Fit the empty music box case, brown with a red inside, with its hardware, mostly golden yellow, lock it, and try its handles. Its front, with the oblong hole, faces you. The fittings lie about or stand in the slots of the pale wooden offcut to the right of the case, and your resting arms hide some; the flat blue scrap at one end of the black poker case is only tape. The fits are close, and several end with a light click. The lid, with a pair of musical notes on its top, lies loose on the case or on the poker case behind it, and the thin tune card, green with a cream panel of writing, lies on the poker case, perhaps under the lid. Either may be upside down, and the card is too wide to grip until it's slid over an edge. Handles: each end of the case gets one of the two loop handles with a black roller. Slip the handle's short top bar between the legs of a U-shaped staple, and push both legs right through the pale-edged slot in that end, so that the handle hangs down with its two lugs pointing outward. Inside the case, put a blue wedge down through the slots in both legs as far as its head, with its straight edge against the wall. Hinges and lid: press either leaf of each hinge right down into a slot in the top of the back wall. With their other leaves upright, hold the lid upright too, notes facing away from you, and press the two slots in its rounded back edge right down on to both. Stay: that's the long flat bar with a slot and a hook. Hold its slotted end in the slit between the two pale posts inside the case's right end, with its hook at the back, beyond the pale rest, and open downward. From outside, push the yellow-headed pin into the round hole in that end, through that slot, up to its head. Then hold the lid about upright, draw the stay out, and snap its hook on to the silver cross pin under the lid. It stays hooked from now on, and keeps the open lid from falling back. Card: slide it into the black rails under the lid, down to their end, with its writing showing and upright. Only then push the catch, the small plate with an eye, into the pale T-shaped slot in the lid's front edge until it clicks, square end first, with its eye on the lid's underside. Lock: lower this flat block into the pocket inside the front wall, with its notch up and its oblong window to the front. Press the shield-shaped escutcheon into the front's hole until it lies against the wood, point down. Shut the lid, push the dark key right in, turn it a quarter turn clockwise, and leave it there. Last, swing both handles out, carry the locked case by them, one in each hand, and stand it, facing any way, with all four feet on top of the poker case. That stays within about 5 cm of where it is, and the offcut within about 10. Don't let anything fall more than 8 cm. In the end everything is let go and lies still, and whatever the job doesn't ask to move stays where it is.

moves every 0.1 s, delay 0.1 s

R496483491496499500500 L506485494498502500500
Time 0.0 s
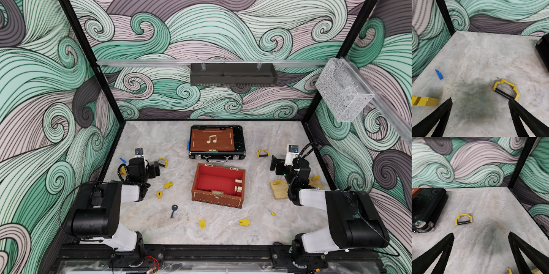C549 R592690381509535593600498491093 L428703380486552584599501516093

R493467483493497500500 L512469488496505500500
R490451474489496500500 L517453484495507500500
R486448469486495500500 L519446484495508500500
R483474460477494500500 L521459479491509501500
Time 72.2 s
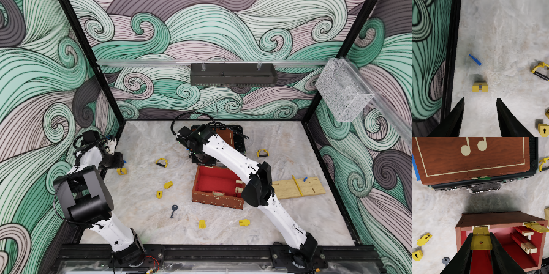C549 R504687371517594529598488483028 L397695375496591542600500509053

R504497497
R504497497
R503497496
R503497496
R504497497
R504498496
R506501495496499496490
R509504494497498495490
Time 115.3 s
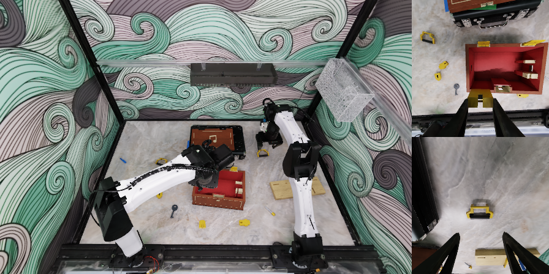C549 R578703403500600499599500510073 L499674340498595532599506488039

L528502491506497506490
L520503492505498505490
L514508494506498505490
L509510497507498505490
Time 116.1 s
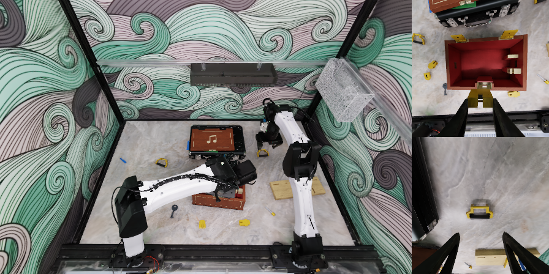C549 R578703403500600499599500510073 L514677334497592538598510485039

L499513502506498503490
L496514501505498504490
L495513500504498504490
L495513500504498504490
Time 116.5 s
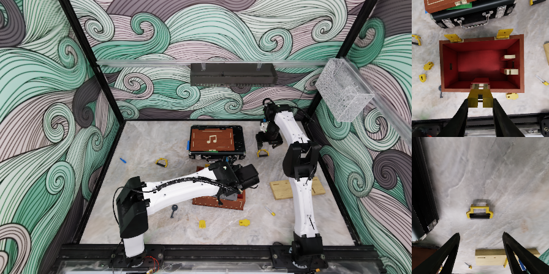C549 R578703403500600499599500510073 L516679334498591541598509485039

L494514500503498504490
L494511500503498504490
L493508501503497504490
L493506501503497504490
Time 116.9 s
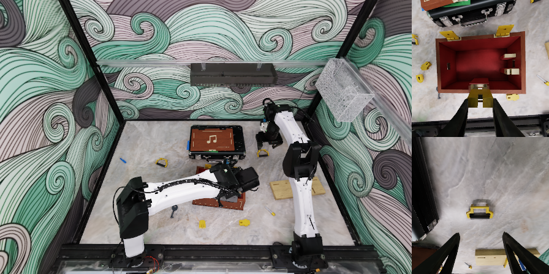C549 R578703403500600499599500510073 L516681333498591541598509485039

L493506501503498504490
L492506501503498504490
L492506501503498505490
L493505501502498504490
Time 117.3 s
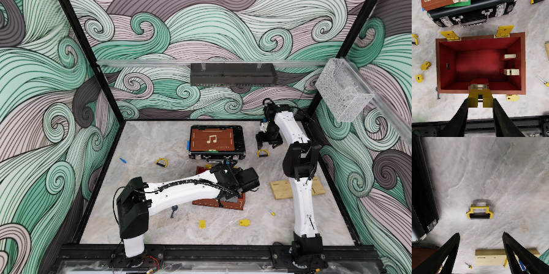C549 R578703403500600499599500510073 L516682333498591542599509486039

L495503501502499503490
L495504501
L497503500
L499502499
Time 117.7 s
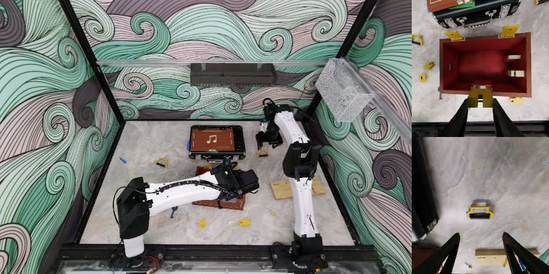C549 R578703403500600499599500510073 L514683334495590544598512487039

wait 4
L499500502
L498500504499499500490
L499502504
L500504503
L500504502
L499502502
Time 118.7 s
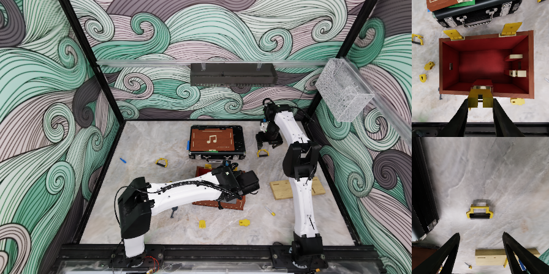C549 R578703403500600499599500510073 L514684334494590544598513487039

L499502502
L499501502
L499501502
L499501502
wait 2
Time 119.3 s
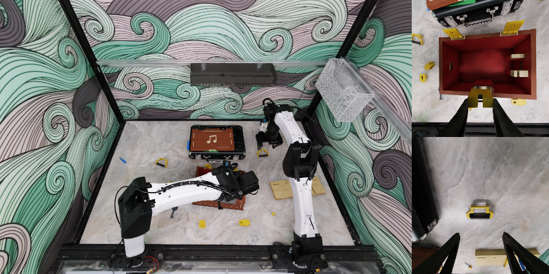C549 R578703403500600499599500510073 L514684334493590544598513487039

hold
hold
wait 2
L502501498500501499490
L502502498
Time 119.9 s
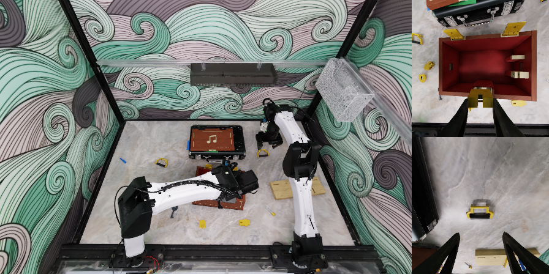C549 R578703403500600499599500510073 L514685334494590543598513488039

L502502498502501498490
L503501498502501497490
L504499497502501497490
L505499496
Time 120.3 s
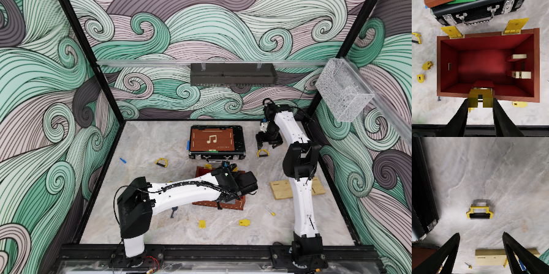C549 R578703403500600499599500510073 L514686334494590544598512488039

L506499495
L506499494
L506501495
L505503496
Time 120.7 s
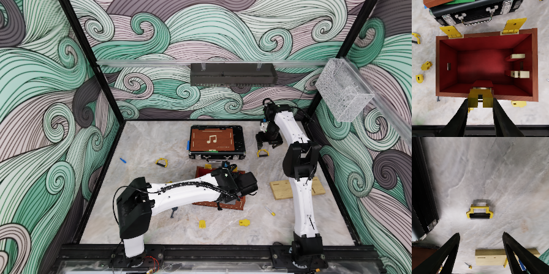C549 R578703403500600499599500510073 L514686334495590544598512487039

L503505497
L503506497
L503505497
L503502497
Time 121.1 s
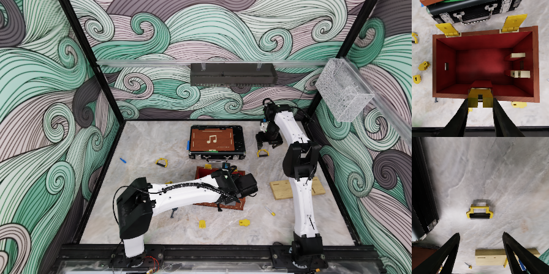C549 R578703403500600499599500510073 L515688334496589544599511487039

L503501497
L503501497
L503501497
L503501497
L503501497
L502501497
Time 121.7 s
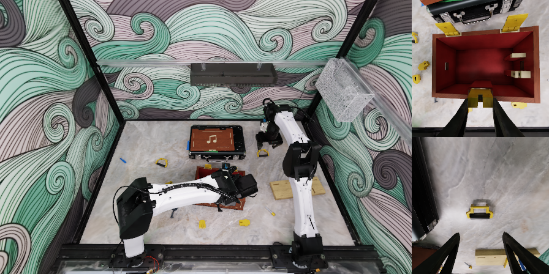C549 R578703403500600499599500510073 L515688334496589545599511488039

L503501497
L502501497
L502501498
L502501498
